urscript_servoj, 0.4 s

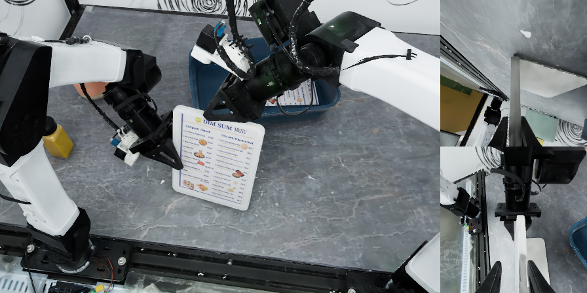R joints 45 96 86 -45 -36 -14, 223 67 234, -9 74 -67, 93 -17 -32, 31. L joints -14 99 57 -64 42 -95, 196 138 84, -36 -61 -71, 93 -17 -33, 13. Camera -141 9 708, 52 7 -85, 13 -99 0
servoj([0.7924, 1.6776, 1.4979, -0.7788, -0.6256, -0.2414]) # right
rq_move(168) # right
servoj([-0.2453, 1.7219, 0.9945, -1.1190, 0.7386, -1.6599]) # left
rq_move(218) # left

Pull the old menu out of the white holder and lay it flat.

servoj([0.8291, 1.6705, 1.4066, -0.7033, -0.5963, -0.1997]) # right
rq_move(173) # right
servoj([-0.2426, 1.7320, 0.9960, -1.1175, 0.7381, -1.6512]) # left
rq_move(255) # left
